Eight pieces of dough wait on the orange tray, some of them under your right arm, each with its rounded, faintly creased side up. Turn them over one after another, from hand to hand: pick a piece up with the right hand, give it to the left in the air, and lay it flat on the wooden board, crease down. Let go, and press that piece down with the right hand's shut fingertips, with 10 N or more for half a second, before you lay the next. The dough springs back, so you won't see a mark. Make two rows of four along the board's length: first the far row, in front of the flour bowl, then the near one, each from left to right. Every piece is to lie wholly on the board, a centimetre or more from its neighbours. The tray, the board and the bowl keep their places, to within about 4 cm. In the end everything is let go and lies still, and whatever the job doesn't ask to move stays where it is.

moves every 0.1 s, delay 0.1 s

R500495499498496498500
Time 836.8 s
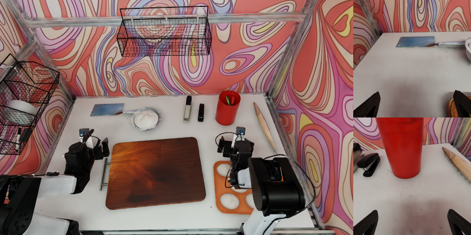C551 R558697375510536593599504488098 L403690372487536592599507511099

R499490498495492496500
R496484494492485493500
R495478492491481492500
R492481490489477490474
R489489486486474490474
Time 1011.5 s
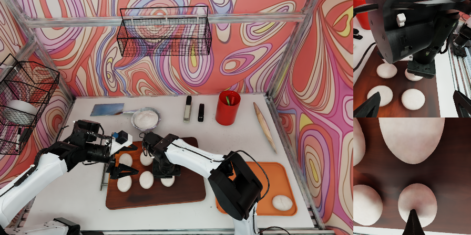C551 R483699332491599504600509504000 L460664333586550508516488402098

R505518500500500496500
R505518500500500496500
R505518500500500496500
R505518500500500496500
R505518500500500496500
R505518500500500496500
R505518500500500496500
R505518500500500496500
R505518500500500496500
R505518500500500496500
R505518500500500496500
R505518500500500496500
R505502500500500496500
R505486500500500496500
R515479498500503495500
R524475496501507494500
R539480491502513493540
R547482489504517492540
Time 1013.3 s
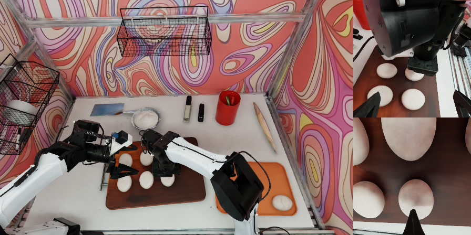C551 R484694331492600505600508501008 L460664333586550508516488402098

R554488489504520491540
R555493489504522490532
R554497490504522490524
R554498489504522490508
R554498490504522490500
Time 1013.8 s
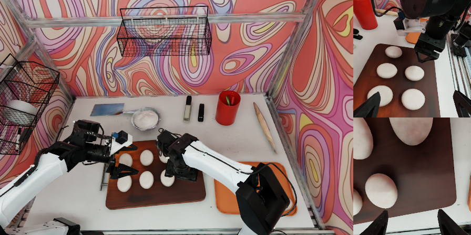C551 R501690327500600510597502478071 L460664333586550508516488402098

R554498490504523490500
R554500489504522490500
R554500488504522490500
R554501487504522490500
R554501487504522490500
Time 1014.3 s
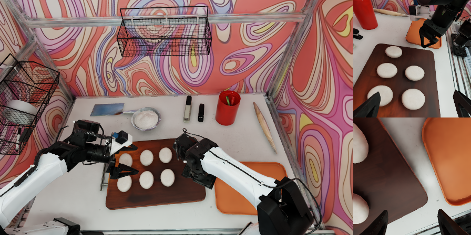C551 R520689324510599513586498449071 L460664333586550508516488402098

R554501487504522489500
R554502486503521489500
R554502486503521489500
R554503485503521489500
R554503484503520489500
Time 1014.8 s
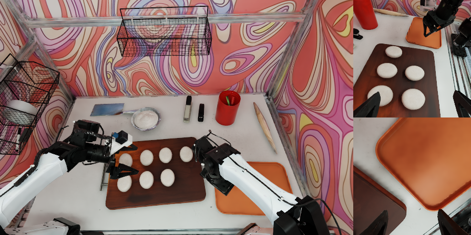C551 R535690321519597514570496429071 L460664333586550508516488402098

R553503484502520489500
R553503484502520489500
R552504484501520489500
R551505483501519489500
R551505483501519489500
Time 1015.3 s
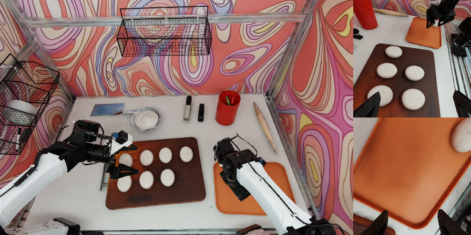C551 R553691318529595511547496412071 L460664333586550508516488402098

R550505485502518489500
R549505486503518489500
R548506487502517489500
R548506488502516489500
R534504492501510491500
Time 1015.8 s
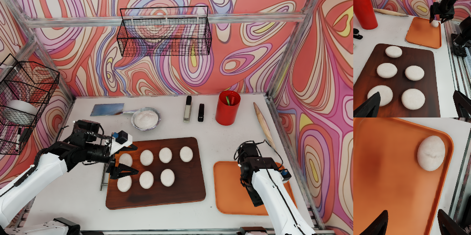C551 R571693313538592504519497402071 L460664333586550508516488402098

R531504492501508491500
R528505493500507492500
R531506490500509492500
R524504492499506493500
R519506494498504493500
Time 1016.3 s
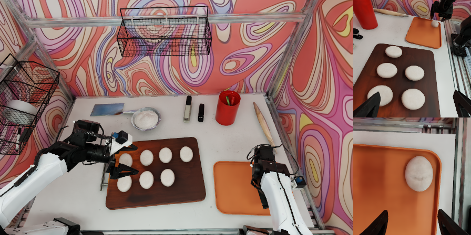C551 R582695311543590501503500400071 L460664333586550508516488402098

R517507494498503494500
R516509492497503495500
R516508492497503495500
R514508493497503495500
R514507493497503495500
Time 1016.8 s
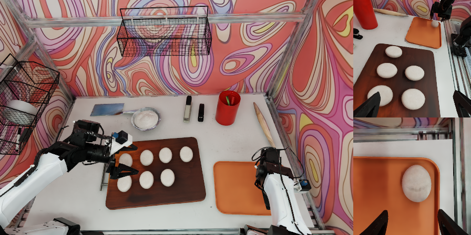C551 R586698310545589500498501400071 L460664333586550508516488402098

R513508492497503495500
R512506492496502495500
R510505492496501496500
R508503493496500496500
R506503493496500496500
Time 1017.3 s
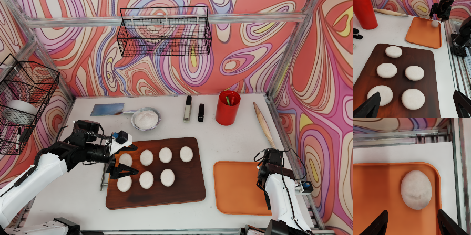C551 R588699310546589500495502400071 L460664333586550508516488402098

R505503492495500496500
R505503492495500496500
R505503492495500497500
R504502493496500497500
R503501496
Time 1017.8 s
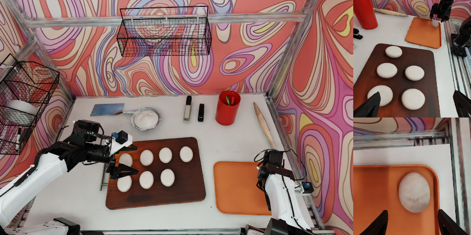C551 R589700309548588498495500400071 L460664333586550508516488402098

R502500497
hold
hold
hold
hold
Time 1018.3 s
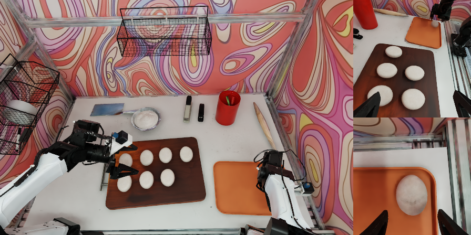C551 R590700308549587496495499400071 L460664333586550508516488402098

R507511502501499501500
R515521504501498501500
R518528505501496501500
R517528509502494501500
R512520513504494500500
R508514512504495501500
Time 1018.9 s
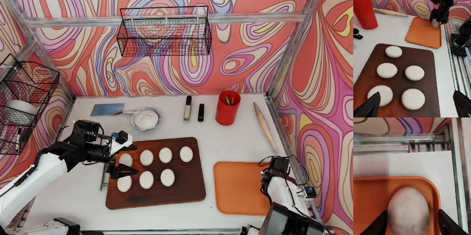C551 R596708307550586494495496400071 L460664333586550508516488402098

R501511510504497502500
R500505508504498502500
R499503507503498502500
R498503506503498502500
R497502505503499503491
